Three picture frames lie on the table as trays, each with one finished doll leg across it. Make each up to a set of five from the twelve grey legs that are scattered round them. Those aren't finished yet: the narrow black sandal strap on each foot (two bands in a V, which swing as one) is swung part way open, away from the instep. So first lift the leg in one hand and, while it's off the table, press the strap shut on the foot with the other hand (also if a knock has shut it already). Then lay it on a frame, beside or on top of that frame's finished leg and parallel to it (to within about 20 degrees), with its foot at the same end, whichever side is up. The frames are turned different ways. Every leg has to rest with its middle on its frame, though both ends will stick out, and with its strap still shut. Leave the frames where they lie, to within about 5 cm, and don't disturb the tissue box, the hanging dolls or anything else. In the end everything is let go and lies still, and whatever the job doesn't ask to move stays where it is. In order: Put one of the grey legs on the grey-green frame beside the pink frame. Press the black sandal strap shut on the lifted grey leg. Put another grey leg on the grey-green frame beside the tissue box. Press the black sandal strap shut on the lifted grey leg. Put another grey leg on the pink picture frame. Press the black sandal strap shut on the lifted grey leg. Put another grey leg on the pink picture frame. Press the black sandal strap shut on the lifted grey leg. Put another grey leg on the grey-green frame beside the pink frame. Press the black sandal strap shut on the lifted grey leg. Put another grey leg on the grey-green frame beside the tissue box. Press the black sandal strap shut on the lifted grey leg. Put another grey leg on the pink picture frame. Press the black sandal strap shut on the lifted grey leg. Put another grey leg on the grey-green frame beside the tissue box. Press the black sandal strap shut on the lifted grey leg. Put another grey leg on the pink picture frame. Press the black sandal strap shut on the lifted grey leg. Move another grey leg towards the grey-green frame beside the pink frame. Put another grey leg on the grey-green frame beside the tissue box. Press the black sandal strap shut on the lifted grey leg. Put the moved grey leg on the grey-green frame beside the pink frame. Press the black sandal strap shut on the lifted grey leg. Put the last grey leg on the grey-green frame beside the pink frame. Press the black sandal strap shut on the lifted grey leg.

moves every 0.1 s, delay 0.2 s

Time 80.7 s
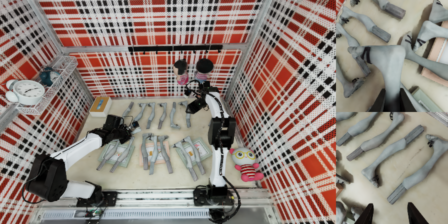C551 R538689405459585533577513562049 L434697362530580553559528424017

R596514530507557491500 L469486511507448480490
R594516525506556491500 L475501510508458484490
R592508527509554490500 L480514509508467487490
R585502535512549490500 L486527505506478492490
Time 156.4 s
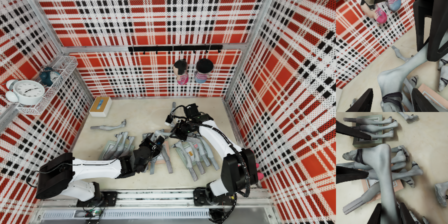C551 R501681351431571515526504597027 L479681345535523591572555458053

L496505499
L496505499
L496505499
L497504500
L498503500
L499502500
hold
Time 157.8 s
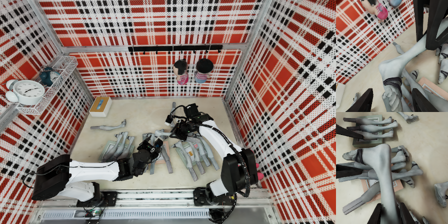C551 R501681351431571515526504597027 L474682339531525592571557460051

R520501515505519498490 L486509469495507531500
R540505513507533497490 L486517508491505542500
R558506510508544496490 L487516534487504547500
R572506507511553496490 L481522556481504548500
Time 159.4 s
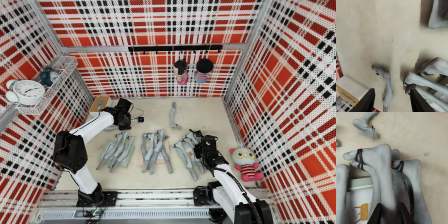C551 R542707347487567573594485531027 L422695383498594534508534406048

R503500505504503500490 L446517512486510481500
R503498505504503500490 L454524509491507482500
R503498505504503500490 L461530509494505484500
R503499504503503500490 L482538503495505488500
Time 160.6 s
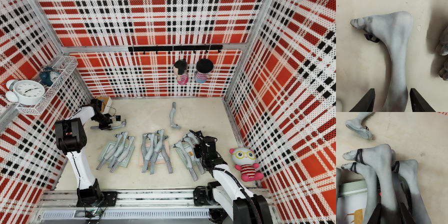C551 R543708349490564576595483526026 L391716392519596519512517402048

L509512495496503495500
L509512494496503495500
L509512494496503495500
L508510494496502495500
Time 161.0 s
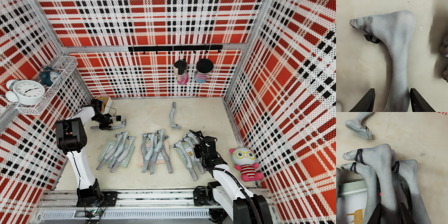C551 R543708349490564576595483526026 L391717393519596519511517402048

L506506495497502497500
L503502496498501498500
L502500497
L500499498
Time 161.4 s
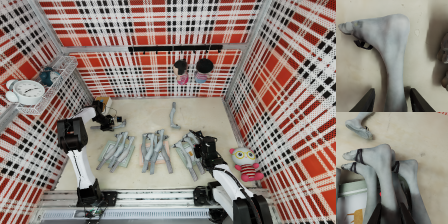C551 R543708349490564576595483526026 L393720392523596516510514401048

hold
hold
hold
hold
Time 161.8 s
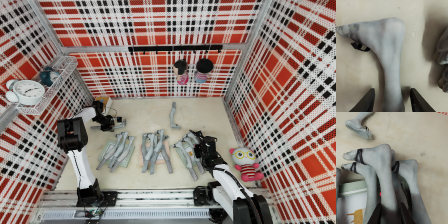C551 R543708349490564576595483526026 L393720391524596515510513401048

hold
R500501500500499500515 L499499501500500500460
R500501500500499500515 L499499501501500500460
R500501500500499500512 L499499501501500500477
L500499502501500500484
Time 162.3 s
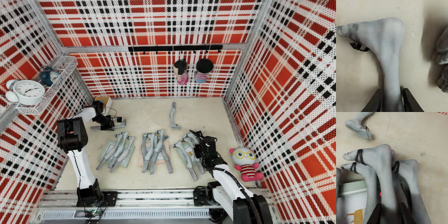C551 R543708349490564576595483526039 L393720391524596514510512401022

L500499502501500500484
L500499502501500500484
R502504488494500499500 L500499502
R504507477488501498500
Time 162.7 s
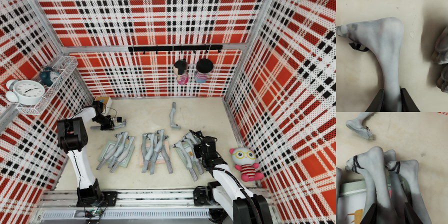C551 R543708349489564576595483527039 L393720391524596514510512401022

R496488473490495499540 L501490495498500500490
R487467475495490501540 L503481488495501499490
R467442486499477504523 L506458502503504498490
R448433493498465505500 L509435519512506497490
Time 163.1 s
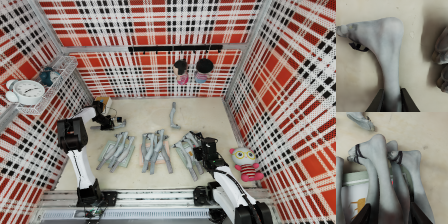C551 R543705344488568573594484530078 L393720390524596513510511401022

R437444499494456506500 L525427519523513495490
R432461501490451506500 L542426509529519493490
R435477500488451506500 L557440493531525491490
R437480498488452507500 L563455490533527490490
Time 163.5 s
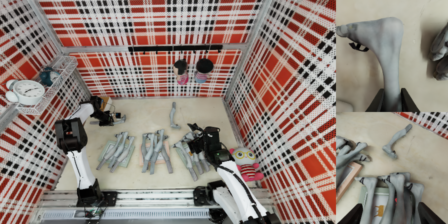C551 R528683349460564565579488560079 L398705393529593523501523403022

R441478497490454507500 L567467490535529489490
R444473497492457508500 L569468492539531488490
R449476496492461508500 L574464492542533487490
R454479495491464507500 L578458491545534486490
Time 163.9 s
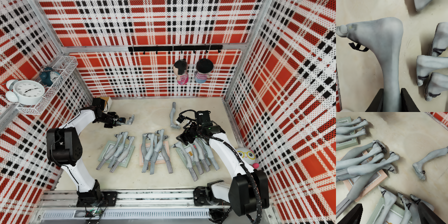C551 R511679355435568535546499589079 L418699385546582533479547414022

R459481496492469506500 L577459489543533486490
R462481498493473506500 L574462486541532486490
R464487498494478505500 L562467488535527487490
R464493498495483505500 L552471490530523488490
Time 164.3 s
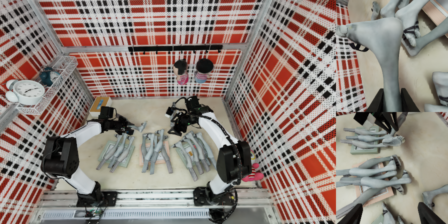C551 R498673362425565511517503598079 L441696378568563537462573444022

R471502489493488503500 L537473495524516491490
R478508482492492502500 L528476497519512492490
R487504482493495501500 L516480500514507494490
R492501486493497501500 L509483502510504496490
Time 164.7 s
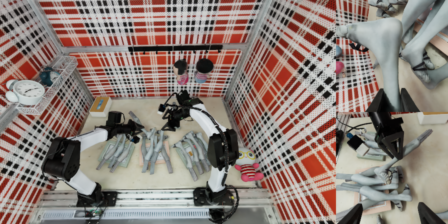C551 R488674364423563501504503600079 L455694373580551532459585466022

R496501489493498501500 L505485503508502497490
R497502489493498501500 L504486503506502497490
R497501489494498501500 L504487502506502497490
R497501490493498501500 L504487502505501497490
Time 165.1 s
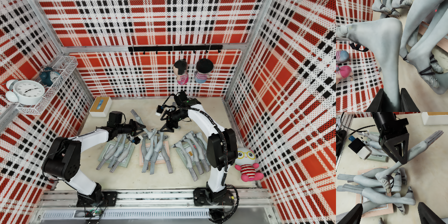C551 R487674363423563500502503600079 L456693374581549533460587471022

R497502490494498500500 L503488502505501498490
R498502492495499500500 L502490501504500498490
R499499496 L501493501
R500497499 L500495500
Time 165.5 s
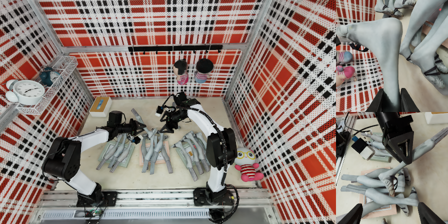C551 R487675361422563495501509600079 L457691374582546533461588474022

R500497500
R500497501
R500497502 L499502499
R500497502
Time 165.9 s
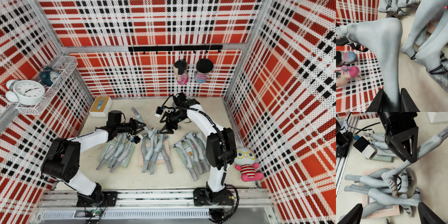C551 R486675360422563494500510599079 L457690374583544534462589477022

R500498501
hold
hold
hold
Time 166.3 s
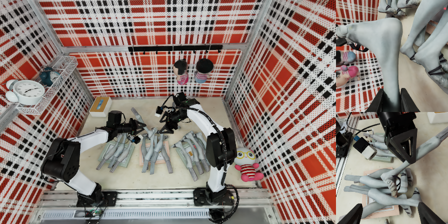C551 R486674360422563494501510600079 L457690374583544534462589476022

R484515501503499497500
R467531502504499494500
R464536499504498493500
R471540500502499492500
R487531504501501494500
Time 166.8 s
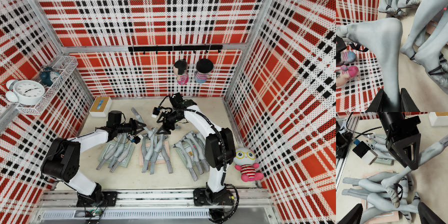C551 R478677358423564493496507600079 L457690374583544534462589476022

R495522506502502495500
R502512508502503497500
R504506507502502498500
R505507505502502498460
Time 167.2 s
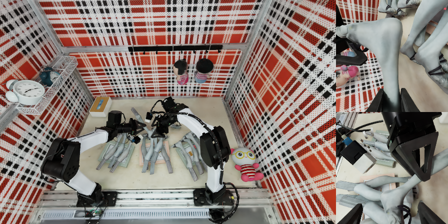C551 R474681358425566493496506600079 L457690374583544534462589476022

R505507505502502498460
R505507505502502498460
R505507504501502497478
R506508502500502497487
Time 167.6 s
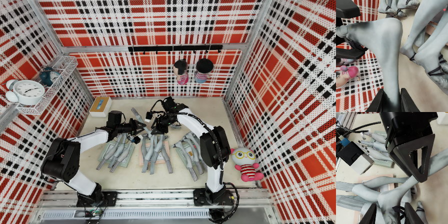C551 R473681359424565494496504600033 L457690374583544534462589475022

R506508503500502497495
R506508502500502497500
R505507501500501497500
R504507501500501497531 L501498501
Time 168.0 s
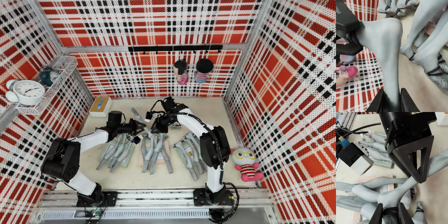C551 R473681359424565494496505600024 L457690374583545534462589475022

R504506501500501497531 L501497501
R503504500500501498519 L501497501
L501497501
R499496500 L501498501
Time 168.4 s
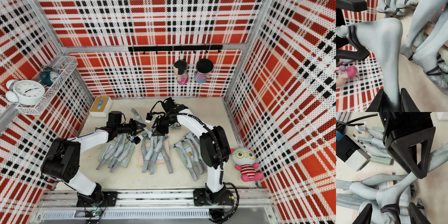C551 R475684359427568495498505600054 L457691374582545534462589475022

R498495500 L501498501
R498495499 L501497501
R498495499 L501498501
R498495499 L500498501
R498495499 L500498501
R498495499 L500498501
R498496499
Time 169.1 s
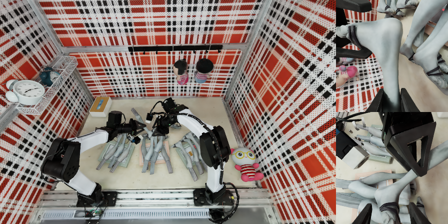C551 R475684359427568495498505600054 L457690374583545534462589475022

R498496500
R499497500
R499497501
R499497501
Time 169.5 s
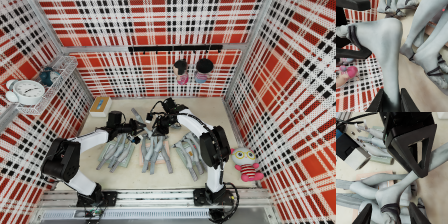C551 R475684359426567494497505600054 L457690374583545534462589475022

R499497501
R499498501
R499498501
hold
hold
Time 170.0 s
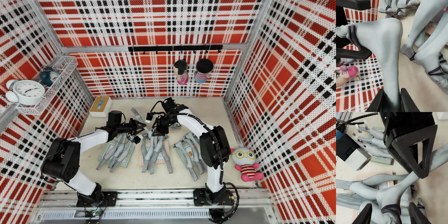C551 R475683359426567495497505600054 L457690374583545534462589475022

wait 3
R511496495497499498500
R522491490494498496500
R536478511496509495492
R546468532499521495492
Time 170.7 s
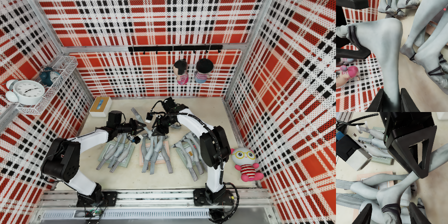C551 R476682359427568494497506600054 L457690374583545534462589475022

R549483547497537491495 L491505500489488499490
R548505552493550487500 L482508501479476498490
R541533551487558484500 L469513492469463497490
R535550551484563483500 L459523482461455497490
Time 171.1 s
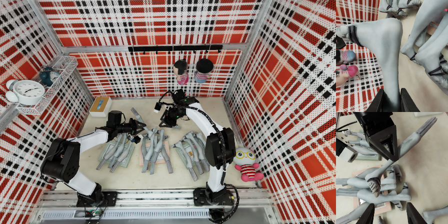C551 R490673371431571514526507596047 L456688374581545537465589469022

R533558552483565482500 L452529474455448497490
R530561553484565481500 L448529472453444496490
R524562552485560481500 L447527470453442496490
R520554553489555482500 L446528467452442496490
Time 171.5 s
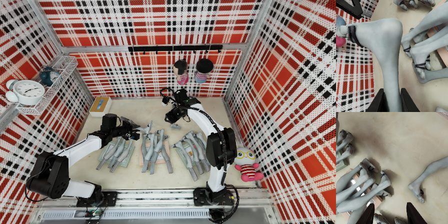C551 R499685383457584533575513565047 L445688367565555552491574433022

R517541549494546485500 L447528465452442496490
R515535544497539488500 L448524465453443497490
R512541536498530490500 L451514470457444497490
R509549531498523491500 L452508472460446497490
